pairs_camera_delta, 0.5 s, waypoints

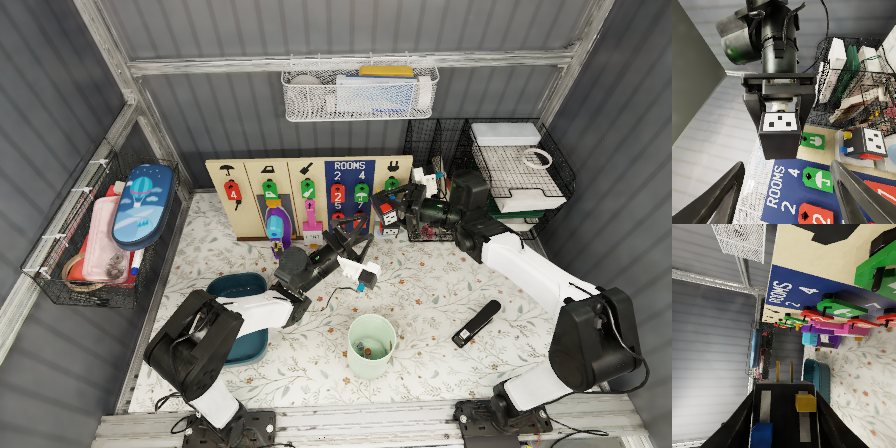R 113 -50 784, -89 -21 41, 25 52 82, 48. L 67 13 768, 78 -60 16, 23 52 82, 80. Camera 900, -2 -61 -79

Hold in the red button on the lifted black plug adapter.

R: position x=+1 y=+0 z=-2 rotation rx=+0.1 ry=+0.2 rz=+0.2 grip=-44 | L: position x=+20 y=-19 z=-1 rotation rx=+0.2 ry=+0.2 rz=-0.8 grip=+1
